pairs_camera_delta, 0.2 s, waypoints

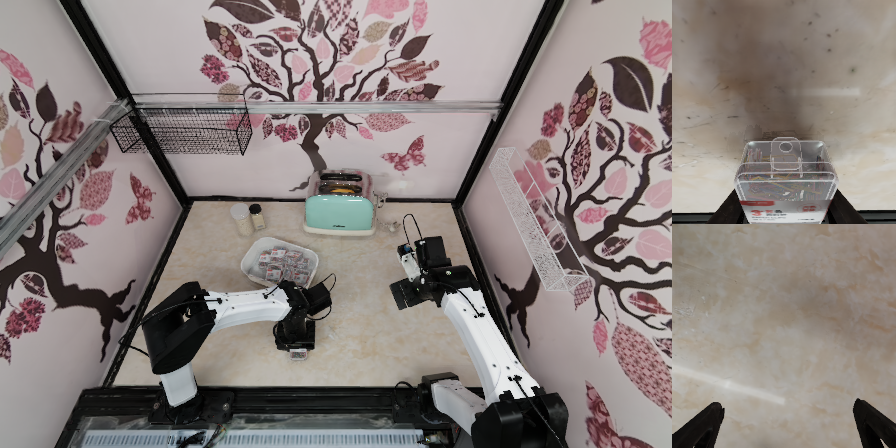R 208 179 789, -5 28 96, 93 -32 15, 93. L -106 353 826, 0 76 64, 100 0 0, 48. Camera 890, 0 -64 -77

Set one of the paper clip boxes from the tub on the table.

R: grip=+1 | L: position x=-2 y=+4 z=+4 rotation rx=+0.2 ry=-0.1 rz=+0.2 grip=-17
